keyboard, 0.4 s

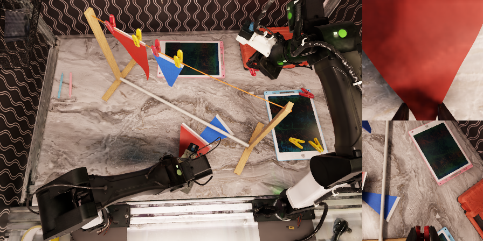R 195 568 399, -43 83 36, 51 -11 86, 15. L -9 839 122, 6 99 15, 89 2 -46, 32. Camera 866, -1 93 37, 100 1 0

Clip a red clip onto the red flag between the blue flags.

R> a31 r34 s12 i3 j7 x15 L> d2 r8 s2 i6 q1 l5 x16
